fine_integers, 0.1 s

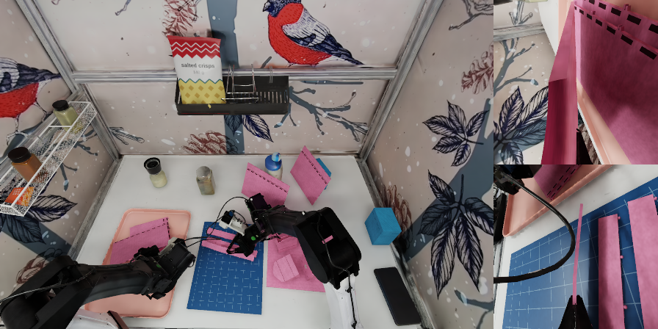R 278 23 33, -26 74 -62, 83 -16 -53, 2. L 247 307 71, 62 68 -39, -39 -17 -91, 3. Camera -86 -64 875, 67 4 -74, 4 -100 -2
27773,2312,3276,-18916,-12305,-2619,211,24747,30726,7053,-17847,8754,-3621,258

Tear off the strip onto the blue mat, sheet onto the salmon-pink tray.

26902,2000,2161,-19088,-12172,-2104,0,24821,31089,6033,-17660,7973,-3906,0
